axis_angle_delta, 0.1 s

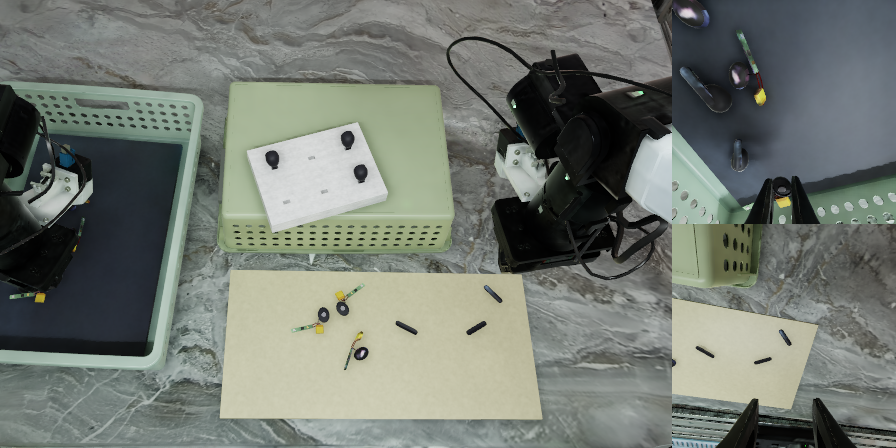R 249 -231 117, -1 0 -100, 16 -99 0, 39. L 256 283 57, -2 -1 -100, -37 -93 2, 13. Camera 4 9 712, 43 -6 -90, -3 -100 6

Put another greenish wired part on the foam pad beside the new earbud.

right position: 0.0 0.0 0.0; gripper: 3.9
left position: 0.2 0.5 -0.7; rotation: 0.31 -0.38 0.87 1.7; gripper: 0.8
